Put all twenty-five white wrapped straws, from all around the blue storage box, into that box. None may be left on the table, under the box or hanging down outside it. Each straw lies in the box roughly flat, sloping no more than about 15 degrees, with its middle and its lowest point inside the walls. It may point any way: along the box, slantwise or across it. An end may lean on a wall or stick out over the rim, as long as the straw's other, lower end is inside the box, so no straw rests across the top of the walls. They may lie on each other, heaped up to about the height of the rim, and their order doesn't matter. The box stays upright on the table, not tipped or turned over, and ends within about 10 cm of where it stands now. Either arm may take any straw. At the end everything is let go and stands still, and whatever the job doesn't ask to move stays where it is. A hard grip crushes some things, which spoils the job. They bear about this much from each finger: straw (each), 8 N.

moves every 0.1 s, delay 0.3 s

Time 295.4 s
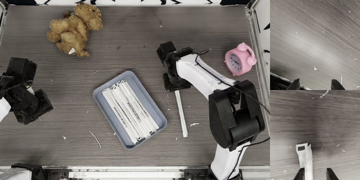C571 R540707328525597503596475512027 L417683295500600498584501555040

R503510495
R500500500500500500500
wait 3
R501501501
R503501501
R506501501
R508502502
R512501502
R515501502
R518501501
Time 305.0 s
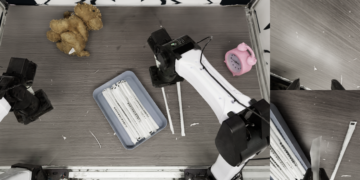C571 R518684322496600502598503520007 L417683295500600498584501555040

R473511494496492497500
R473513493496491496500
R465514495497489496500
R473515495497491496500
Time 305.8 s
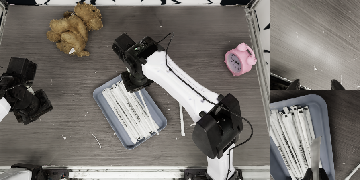C571 R495683318497600500591503540007 L417683295500600498584501555040

R468542494498487496500
R478542496498489496500
R484543501499493497500
R487545504500496498500
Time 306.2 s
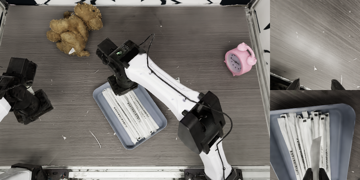C571 R485688317498600499587502549007 L417683295500600498584501555040

R492539505
R496535503
R500530502499499498521
R501527501499499497521
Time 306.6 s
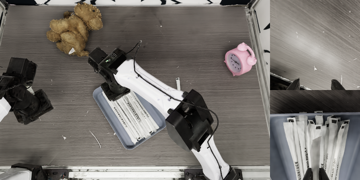C571 R480697316498600499584502554007 L417683295500600498584501555040

R511514499498502497511
R520502498498505497500
R534497496498508497500
R542489496499511498500
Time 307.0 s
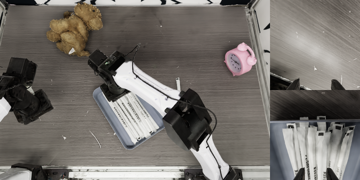C571 R479699317498600499584502554027 L417683295500600498584501555040

R546483499501513500500
R533487502502510501500
R532494501502509500500
R536501499501509500500
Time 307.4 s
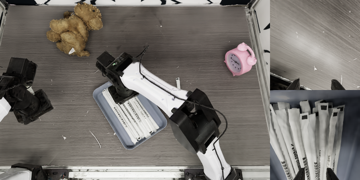C571 R488698314501600496587501549027 L417683295500600498584501555040

R544503496500511499500
R535501499501509500500
R533499502502509501500
R535502501502509500500
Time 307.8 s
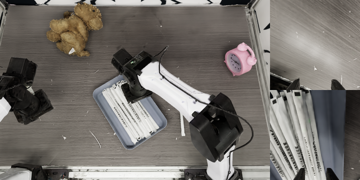C571 R502695312501600496592501538027 L417683295500600498584501555040

R543505497500510500500
R535505499500509499500
R534506499501509500500
R535509498501508500500
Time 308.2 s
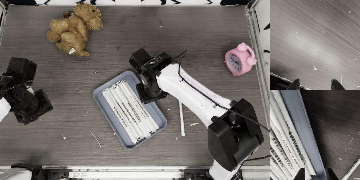C571 R513693311500600497596501529027 L417683295500600498584501555040

R540512495500509500500
R534509498500508500500
R526512500501505500500
R520515500501503500500
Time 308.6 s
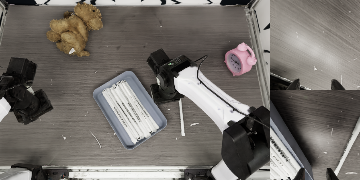C571 R523694310500600497598501519027 L417683295500600498584501555040

R518518498
R516516499501502500500
R513514501
R511511502501501500500
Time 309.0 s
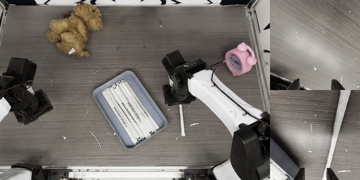C571 R532696309500600497599501511027 L417683295500600498584501555040

R510510501
R510511500501501500500
R510512498
R510511498
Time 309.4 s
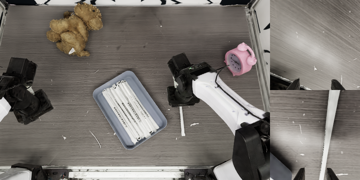C571 R536699309499600497600501508027 L417683295500600498584501555040

R508508500
R506506500
R504505500
R503505499
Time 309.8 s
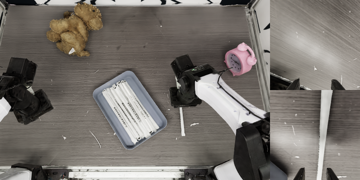C571 R538701309499600498600501507027 L417683295500600498584501555040

R504506499
R504506498
R503505499
R502503499
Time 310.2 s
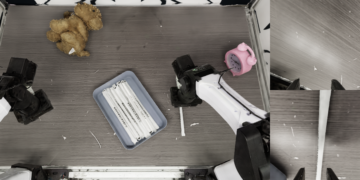C571 R538701309499600498600501507027 L417683295500600498584501555040

hold
hold
hold
hold
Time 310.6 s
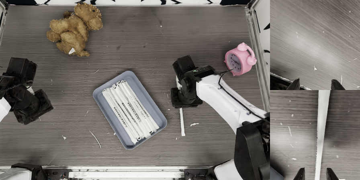C571 R539702309499600498600501508027 L417683295500600498584501555040

hold
R502509499499504500500
R504518498499506499500
R503521498499506499500
R501521500499504500500
R500518503500503500500
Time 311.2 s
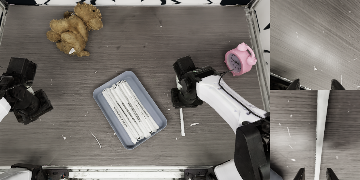C571 R539703309499600498600501507027 L417683295500600498584501555040

R499517502
R499513501
R499511500
R499509500
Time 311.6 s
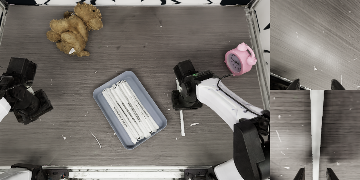C571 R540708308499600499600501505027 L417683295500600498584501555040

R500509499497502499500
R500508498497502499500
R500508498497502499500
R500506499498502499500
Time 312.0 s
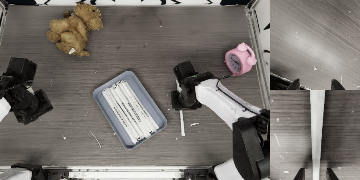C571 R540709309499600500600501504027 L417683295500600498584501555040

R500506499
R500505499498501499481
R499502499499501500481
R499501500499500500491
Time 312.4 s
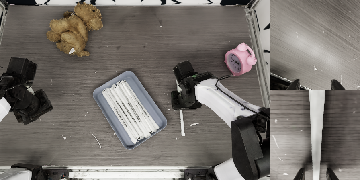C571 R540710309499600499600501504027 L417683295500600498584501555040

hold
hold
hold
R498496499
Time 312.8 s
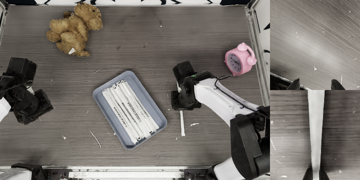C571 R540710309500600499600500502008 L417683295500600498584501555040

R498491499
R494482499
R491473500
R485463500
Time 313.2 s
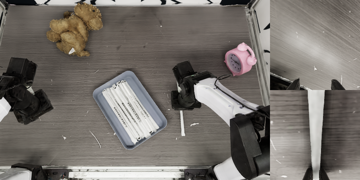C571 R540710308500600498600500502007 L417683295500600498584501555040

R482457499
R488465497
R494475495
R500484493
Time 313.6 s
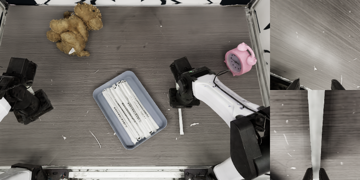C571 R537705309501600497600499503007 L417683295500600498584501555040

R500487495
R499487498
R498487499
R498489500503500502500
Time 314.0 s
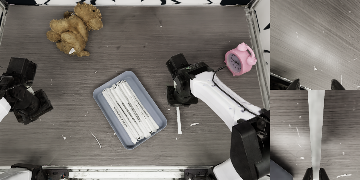C571 R535701309501600496600499502007 L417683295500600498584501555040

R498492501
R498496501
hold
hold
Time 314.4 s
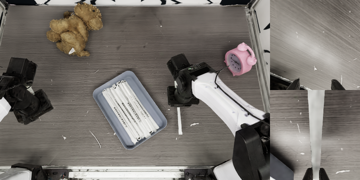C571 R535698308501600497600499502007 L417683295500600498584501555040

hold
R494494501500496500500
R489488502500493500500
R477483502500488500500
R470482500499484499500
R477490497497486498500
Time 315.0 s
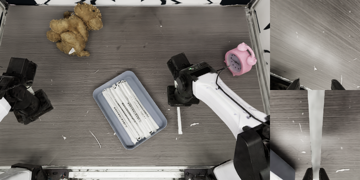C571 R534696309500600499600500503007 L417683295500600498584501555040

R476497496496485497500
R474501495495484497500
R469500498495483497500
R463504499496481497500
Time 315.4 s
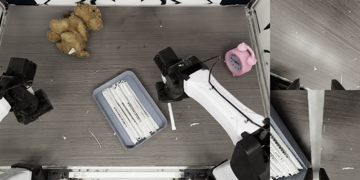C571 R524688311497600502599502517007 L417683295500600498584501555040

R462511499497481497500
R466516498497481497500
R470527499497482497500
R474535501497482497500
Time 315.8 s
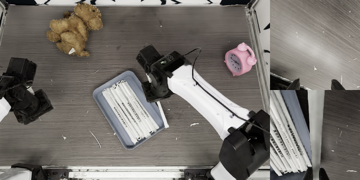C571 R510686311498600501593502535007 L417683295500600498584501555040

R480536502498485497500
R485539504499490499500
R488540505500494500500
R493536505500497500500
